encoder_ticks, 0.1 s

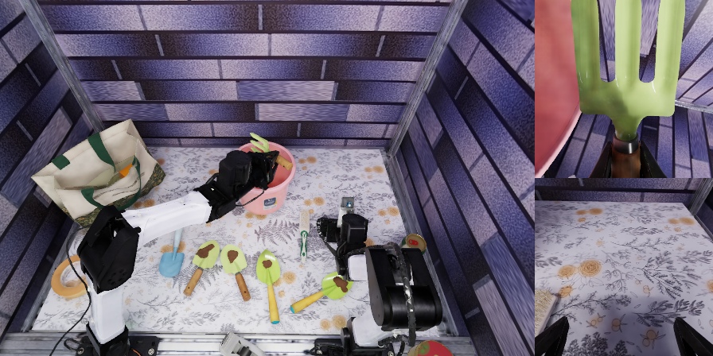R joints 1 87 20 39 4 1, 368 -313 60, 88 -8 -47, -7 -100 3, 94. L joints -44 113 86 17 -7 -101, 451 -100 258, 79 -59 -17, 23 3 97, 23. Camera -142 -85 881, 64 1 -77, 1 -100 0
2060,3040,2271,2494,2096,2059,94,1545,3330,3026,2238,1973,895,23

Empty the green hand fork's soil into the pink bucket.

2060,3040,2271,2494,2096,2059,94,1535,3307,2974,2347,1935,850,0
